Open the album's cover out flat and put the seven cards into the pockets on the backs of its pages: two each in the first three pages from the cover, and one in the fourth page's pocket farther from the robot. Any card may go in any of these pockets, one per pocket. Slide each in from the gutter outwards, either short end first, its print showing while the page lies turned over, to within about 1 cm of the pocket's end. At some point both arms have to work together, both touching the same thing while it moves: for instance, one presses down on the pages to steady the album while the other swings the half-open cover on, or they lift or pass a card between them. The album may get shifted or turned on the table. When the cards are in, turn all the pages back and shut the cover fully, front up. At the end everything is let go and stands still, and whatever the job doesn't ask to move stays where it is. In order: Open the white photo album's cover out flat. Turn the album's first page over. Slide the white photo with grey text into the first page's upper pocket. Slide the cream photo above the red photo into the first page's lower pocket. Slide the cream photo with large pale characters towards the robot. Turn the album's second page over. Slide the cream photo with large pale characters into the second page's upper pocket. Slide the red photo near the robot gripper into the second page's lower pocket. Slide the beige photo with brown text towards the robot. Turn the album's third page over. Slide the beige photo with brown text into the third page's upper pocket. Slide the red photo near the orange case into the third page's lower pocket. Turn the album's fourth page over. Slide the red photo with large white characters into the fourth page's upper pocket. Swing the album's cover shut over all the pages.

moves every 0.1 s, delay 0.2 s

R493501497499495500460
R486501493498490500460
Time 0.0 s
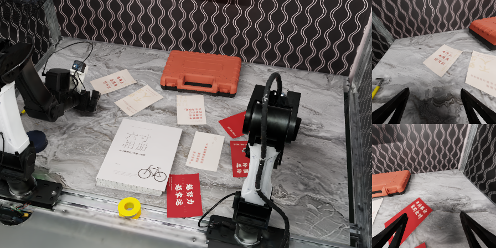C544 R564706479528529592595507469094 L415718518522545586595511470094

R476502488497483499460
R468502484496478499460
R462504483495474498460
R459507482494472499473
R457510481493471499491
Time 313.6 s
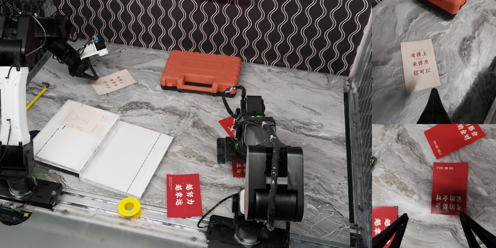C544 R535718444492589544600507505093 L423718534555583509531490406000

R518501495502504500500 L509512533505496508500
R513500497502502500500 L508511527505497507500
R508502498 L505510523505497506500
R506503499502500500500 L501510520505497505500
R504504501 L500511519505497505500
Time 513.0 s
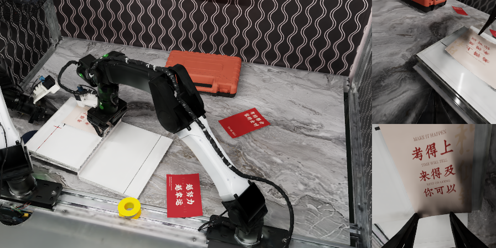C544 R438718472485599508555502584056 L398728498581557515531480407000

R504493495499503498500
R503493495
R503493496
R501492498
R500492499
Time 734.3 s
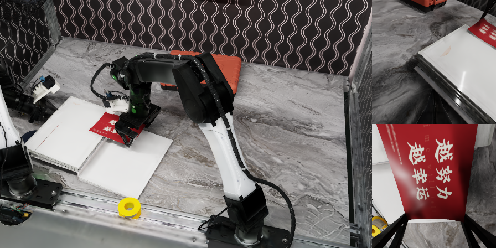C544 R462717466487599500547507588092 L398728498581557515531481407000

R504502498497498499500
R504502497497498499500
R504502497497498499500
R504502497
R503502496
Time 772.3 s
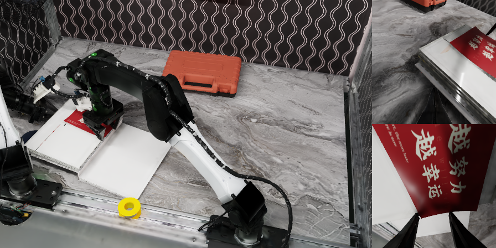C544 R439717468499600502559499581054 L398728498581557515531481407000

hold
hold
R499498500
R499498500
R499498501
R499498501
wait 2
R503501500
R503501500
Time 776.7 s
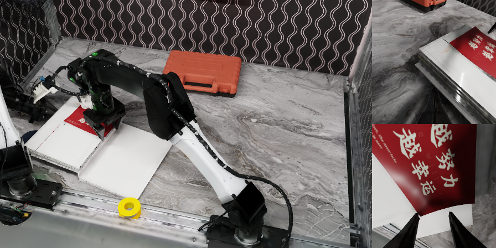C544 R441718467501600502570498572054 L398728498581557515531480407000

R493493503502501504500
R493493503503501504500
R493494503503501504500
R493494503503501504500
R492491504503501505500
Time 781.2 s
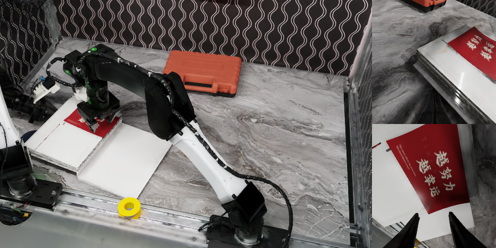C544 R435711470491599509573501569054 L398728498581557514531480407000

R515517494496502492500
R515515495496502492500
R516514495496502492500
R515512496497502493500
R515512496497502493500
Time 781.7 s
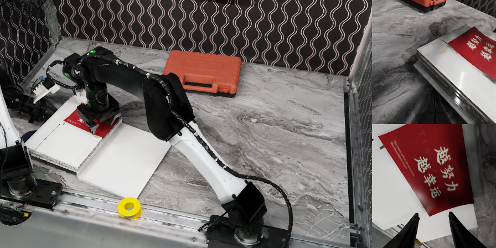C544 R435713469492599508574501567054 L398728498581557514531480407000

R514511496497501493500
R510505498498501495500
R508503500499501496500
R505503501
R503502502
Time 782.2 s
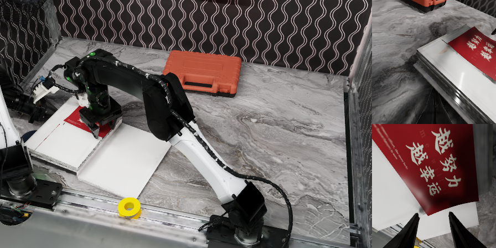C544 R438715467497600504574500567054 L398728498581557514531480407000

R501500502
R500498502
R499498502
R499498501
hold
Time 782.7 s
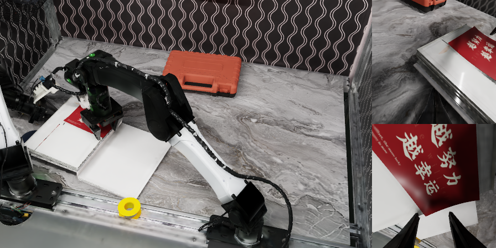C544 R439716467499600504575498567054 L398728498581557515531480407000

hold
hold
hold
hold
hold
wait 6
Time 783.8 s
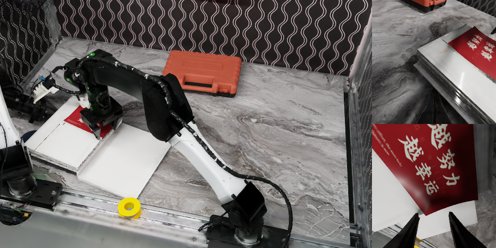C544 R439716467499600504575498567054 L398728498581557515531480407000

hold
R498500501500503501500
R498501502499505502500
R497502502499505502500
R497503502499504502500
R497504501499503502500
R497504501
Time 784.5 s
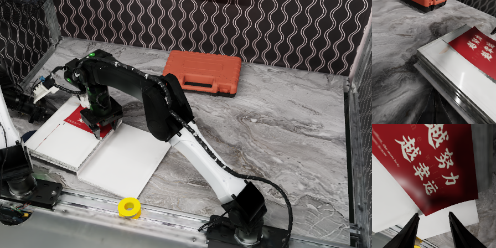C544 R439716467499600504577498564054 L398728498581557515531480407000

R498505501
R498504501
R498504501
R498505500
R498505500
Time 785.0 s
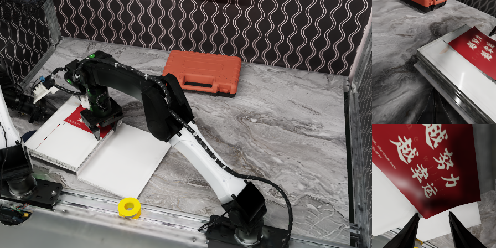C544 R438717467498600504578499563054 L398728498581557515531480407000

R499505500
R499505500
R499505499
R500505499
R500505499
R500505499
R499505499
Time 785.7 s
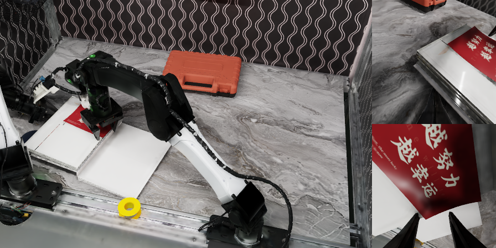C544 R438717467498600504578499563054 L398728498581557515531480407000

R500505499
R499505500499497500500
R499505500499494500500
R498506501499491500500
R497506502499489500500
R496506502499488500500
R496506503499488500500
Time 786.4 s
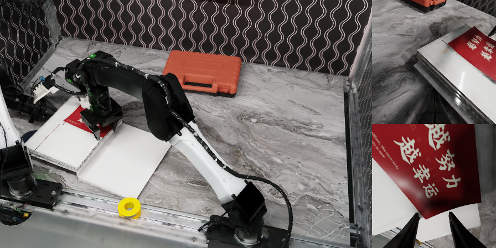C544 R438717468497600504575499567054 L398728498581557515531480407000

R497506502499488500500
R497506502499488501500
R497506502499487501500
R497506502499487501500
R496506503500487501500
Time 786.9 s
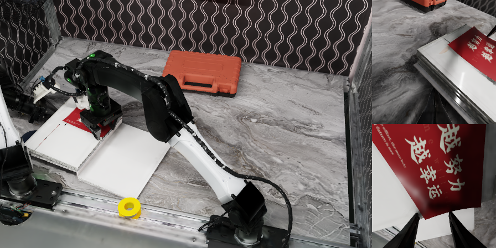C544 R437717468497600504566499575054 L398728498581557515531480407000

R495506503500487501500
R495506503500488502500
R494506503499488502500
R495506503499490502500
R495506502499491502500
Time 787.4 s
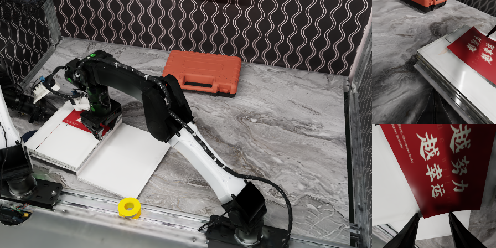C544 R437717469497600504556498583054 L398728498581557515531480407000

R495506501499493502500
R495506501499495502500
R496507500498496501500
R496507500498497501500
R496506501498498502500
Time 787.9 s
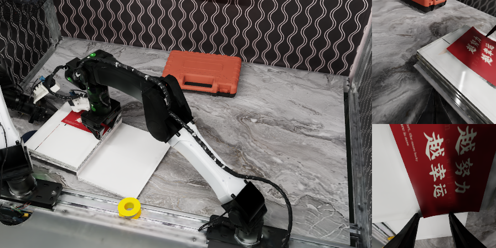C544 R437717469496600505551498586054 L398728498581557515531480407000

R497506500
R497506500
R497506500
R497506500
R497506500499497501500
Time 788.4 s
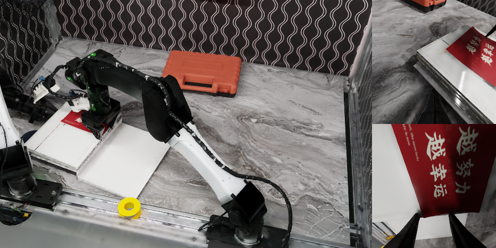C544 R437717469496600504549499587054 L398728498581557515531480407000

R496506500499495501500
R496506500498493501500
R495506500498492502500
R496506500498492502500
R496507499498492501500
R496507499498492501500
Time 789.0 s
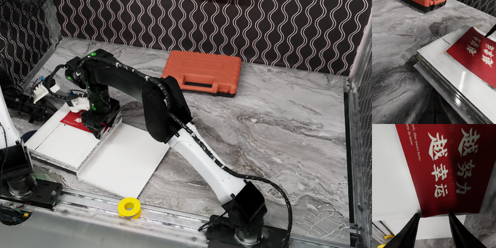C544 R437717470495600504544499590054 L398728498581557515531481407000

R495507500498492501500
R495507499498492502500
R495507499498491501500
R496507498497491501500
R495507498498491501500
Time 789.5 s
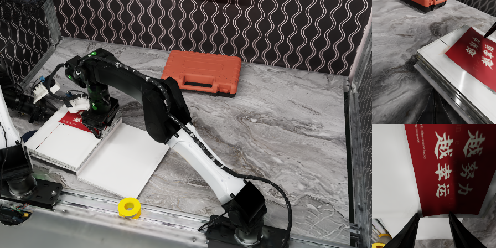C544 R436717470494600503536499593054 L398728498581557515531481407000

R496507497497492501500
R497507496497492501500
R496507496497492501500
R496507496497491501500
R496507496497493501500
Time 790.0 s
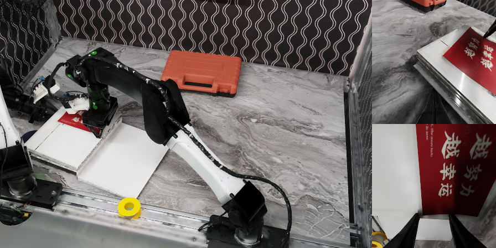C544 R436717471493600503528499596054 L398728498581557515531481407000

R496507495497495501500
R497508495497497501500
R497508495497498500500
R497508496497499500500
R497507496497499500500
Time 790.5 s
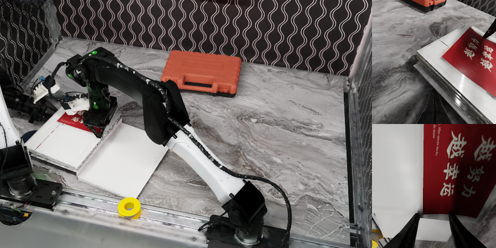C544 R436717471493600503523499597054 L398728498581557515531481407000

R498507496
R498507496
R498507496
R498507496
R499506496
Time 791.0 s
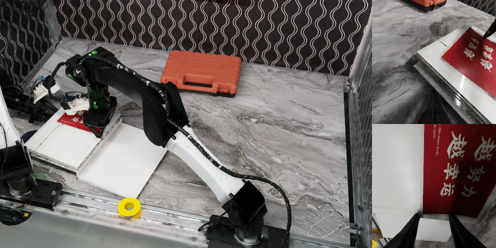C544 R435717471493600502523499597054 L398728498581557515531481407000

R499505495498501501500
R500503495498502501500
R501501495497503501500
R501498496498503501500
R502495494498504501500
R504492492499506505500
R507488491500508509500
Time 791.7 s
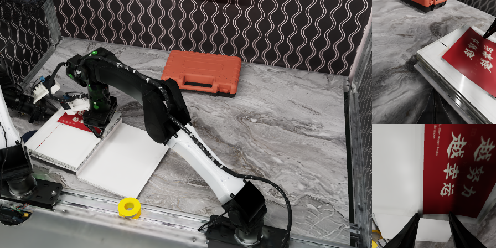C544 R436717471492600503523499597054 L398728498581557515531481407000

R509485490502509515500
R508481492504510520500
R504478497508510523500
R495470505512509526500
R488462511514508526500
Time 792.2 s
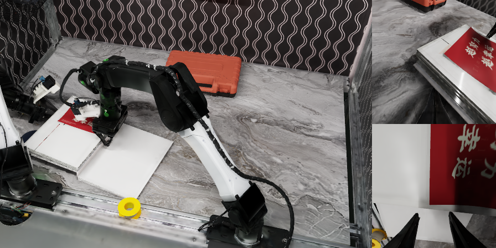C544 R445721463486599500531505595054 L398728498581557514531480407000

R484461513513506522500
R487465512511505520500
R492470508510505518500
R498472503509505517500
R497469504509505518500
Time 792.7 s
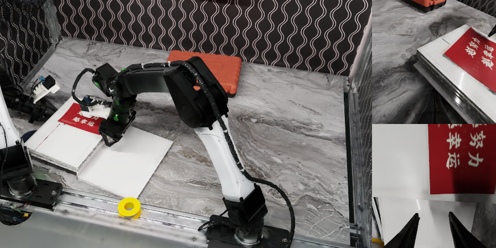C544 R445719463468594510535503594054 L398728498581557514531480407000

R493466507509504516500
R491467509508503513500
R490469510507503510500
R493472507505502508500
R495473505504502507500
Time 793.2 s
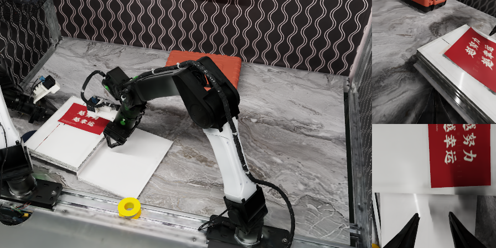C544 R445717463459590514537502593054 L398728498581557514531480407000

R496474504504502506500
R497477504504502505500
R498484503503502504500
R499494502
R501502500
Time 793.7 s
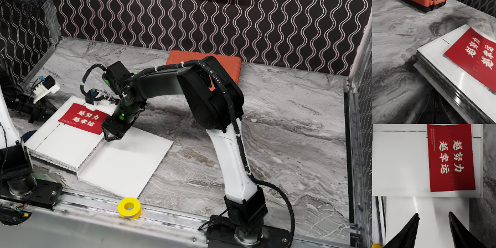C544 R444710464454587519538501592054 L398728498581557514531480407000

R502504499
R501504500
R501502500
hold
hold
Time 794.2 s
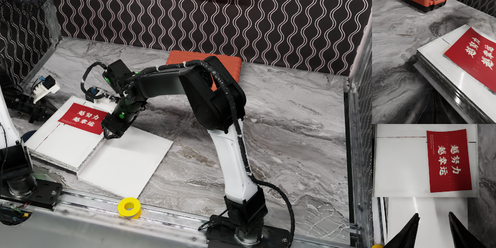C544 R444710464453586519539501592054 L398728498581557515531480407000

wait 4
R496502502497503494495
R493503504494505488495
R489505506491508483495
R491510502489509479495
R496516495486510476495
R502518491486510475495
R507517490488508478500
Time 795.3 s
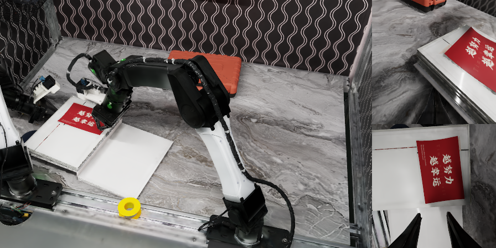C544 R437708470466592517547501588044 L398728498581557515531480407000

R511516488489506480500
R511515488489505481500
R507514490490505482500
R507514489491504484500
R511517485492503486500
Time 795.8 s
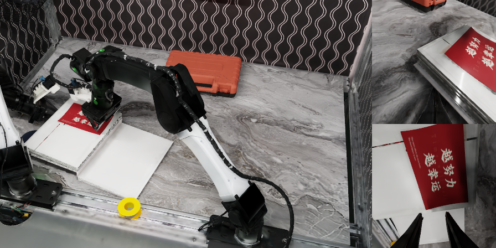C544 R434710472482598510554501584042 L398728498581557515531480407000

R513517483492501488500
R512514486494500490500
R507511490496500493500
R505510491497500494500
R504509492497500495500
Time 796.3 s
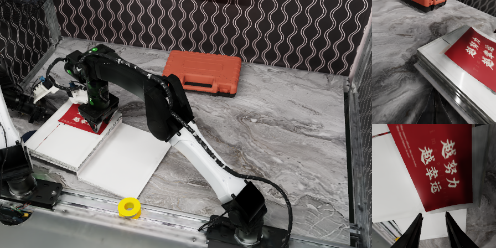C544 R435713471490599506557501582042 L398728498581557515531480407000

R503509493498499495500
R503509493498499495500
R503509493498499496500
R502506495498499497500
R502502498
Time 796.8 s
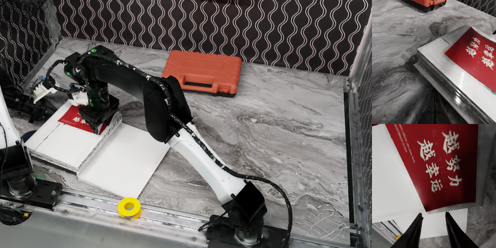C544 R436714469494600504557500582042 L398728498581557515531480407000

R502501500
hold
hold
hold
hold
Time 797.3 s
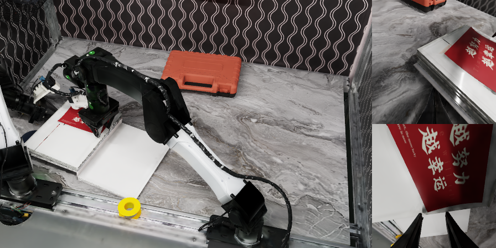C544 R436715468495600503556500583042 L398728498581557515531480407000

R499501501
R498502501501500500500
R498504502
R498505502
R497506501
R497507501
R498508501
R498509501
R498508500
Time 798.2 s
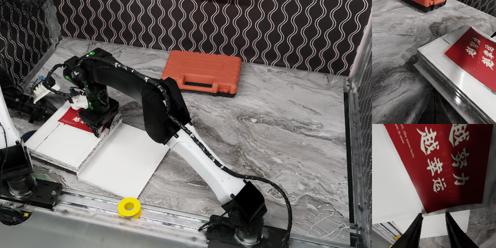C544 R436716469495600504556500583042 L398728498581557515531480407000

R497506501
R497506501501498501500
R497506501501495501500
R496506501500493501500
R496506501500491501500
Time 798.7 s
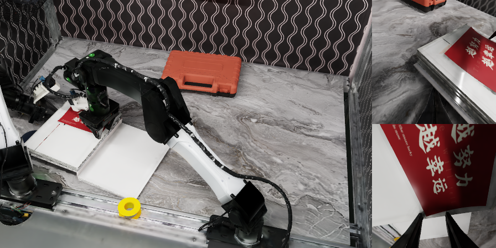C544 R436717469495600503556500583042 L398728498581557515531480407000

R495506502499490501500
R494506502499490502500
R494506502499490502500
R496506501499490501500
R496506501499490502500
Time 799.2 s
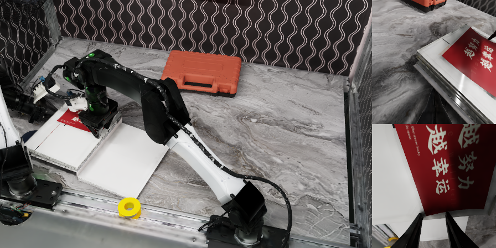C544 R435717469494600504547499588042 L398728498581557515531480407000

R496506501498490502500
R496507501498490501500
R495507500498489502500
R494506500498489502500
R494507499498489502500
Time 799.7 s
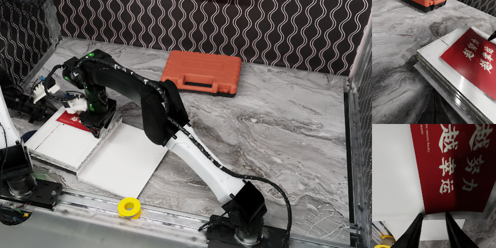C544 R435717469494600503538499593042 L398728498581557515531481407000

R492506500498489503500
R492506500498489503500
R491506501498492504500
R491506501498494504500
R490506501498496504500
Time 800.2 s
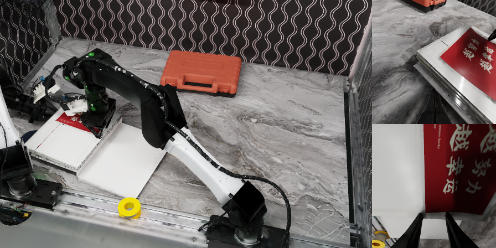C544 R435717469496600502528499596042 L398728498581557515531481407000

R490506501499497504500
R490506501499497504500
R491506501499498504500
R491506502499499504500
R492506502500499503500
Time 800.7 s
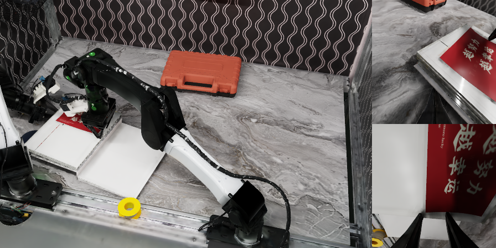C544 R435717470495600501526500597042 L398728498581557515531481407000

R492506502
R492506502
R492506502
R494505501500501503500
R495504500500502503500
R496503500500503503500
R498503499500504503500
R498500499500504503500
R498496499500505503500
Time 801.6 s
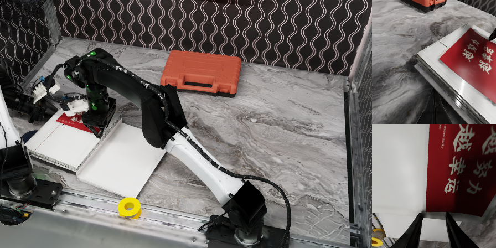C544 R435717470493600501525500597041 L398728498581557515531481407000

R501493497500506503500
R503490497500507504500
R507484494502508508500
R510478491504509513500
R510466490504508515500
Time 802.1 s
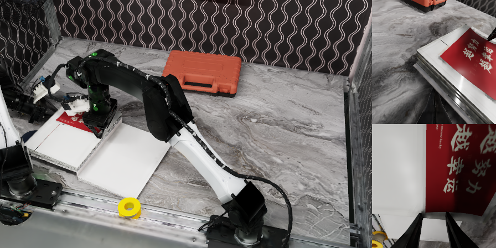C544 R436717469490599503529500596041 L398728498581557514531480407000

R505452496506508516500
R499437504508507517500
R502428502508507515500
R514446490508506515500
R525469478508506515500
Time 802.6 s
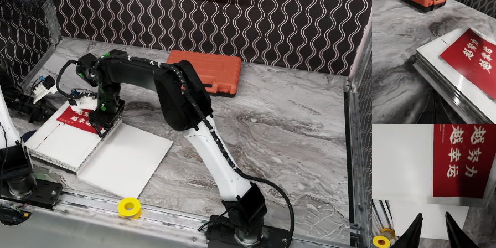C544 R438707465476597506533502594041 L398728497581557514531479407000

R531488474507506515500
R524493480509506518500
R516493488512507522500
R513492490513506523500
R512491490513506524500
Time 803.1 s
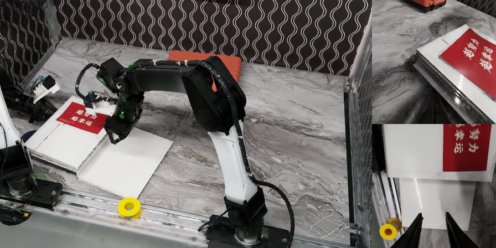C544 R452709453465593510536503593041 L398728498581557514531480407000

R511491491514507526500
R509490493513506524500
R510491492513506524500
R509491493514506524500
R510492492513506523500
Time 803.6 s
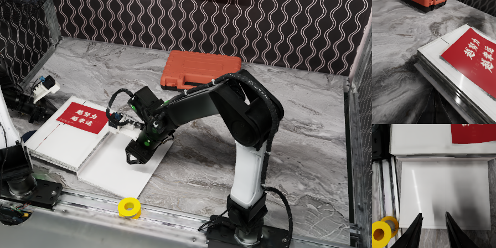C544 R462717443447583520539503592041 L398728498581557515531481407000

R504494498511506519500
R497492506510506517500
R495493509509505514500
R496495507507505512500
R498497506505504509500
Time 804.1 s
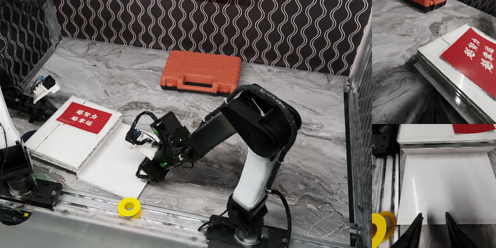C544 R466723438436571528541501591041 L398728498581557515531481407000

R498496506504504508500
R497495507504504507500
R498497507503504505500
R499498506502504504500
R500499505502504504500
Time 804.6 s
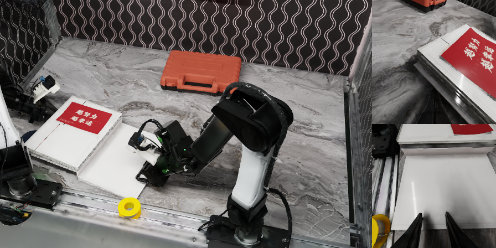C544 R466726438432567530541501591041 L398728498581557515531481407000

R501498505502504504500
R501496505501504504500
R500492505501504504500
R501492505501504503500
R501493504501504502500
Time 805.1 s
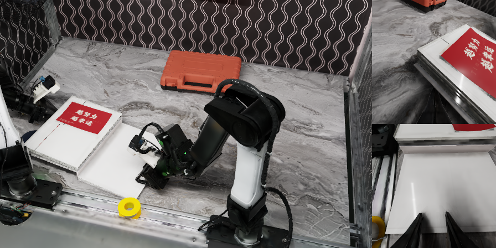C544 R466728438431566531541501591041 L398728498581557515531481407000

R501493504501503502500
R501494504501503502500
R501494504501503502500
R501494503
R501496503
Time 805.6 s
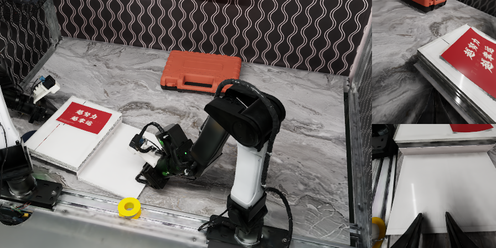C544 R466727438431565531543502590041 L398728498581557515531481407000

R500498502
hold
hold
hold
R500504500500499499540
R500507501500499499540
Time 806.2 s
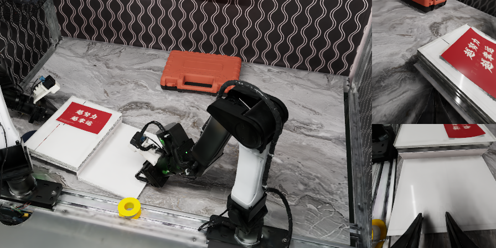C544 R466726439431564533544502590041 L398728498581557515531481407000

R500508501500499499534
R500510501500499499513
R500509500500499499507
R500509500
R500509500
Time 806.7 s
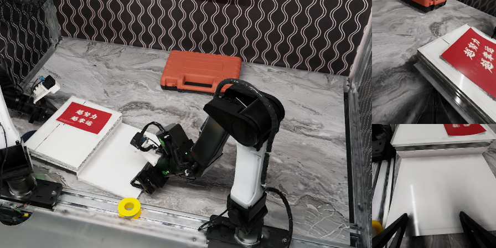C544 R466727440431564533545502589092 L398728498581557515531481407000

R500509499
R502511498
R503513497
R503514497
R504514496498499497500
